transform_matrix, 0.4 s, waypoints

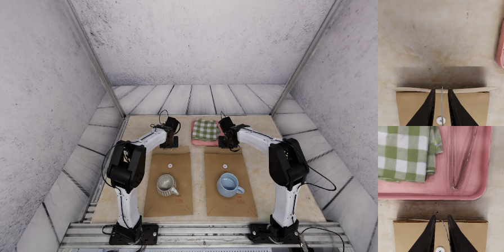R 433 -153 57, 34 -1 -94, -3 -100 0, 20. L 432 176 58, 33 2 -94, 4 -100 0, 20. Camera -61 60 802, 66 0 -75, 0 -100 -1
right matrix: 0.941 -0.027 0.337 0.433 -0.027 -1.000 -0.005 -0.153 0.337 -0.004 -0.941 0.057; gripper: 0.020
left matrix: 0.943 0.037 0.330 0.432 0.033 -0.999 0.017 0.176 0.330 -0.005 -0.944 0.058; gripper: 0.020

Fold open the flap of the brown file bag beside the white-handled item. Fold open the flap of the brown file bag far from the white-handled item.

right matrix: 0.946 -0.022 0.324 0.431 -0.021 -1.000 -0.007 -0.153 0.324 0.000 -0.946 0.059
left matrix: 0.946 0.034 0.324 0.429 0.029 -0.999 0.020 0.177 0.324 -0.010 -0.946 0.060
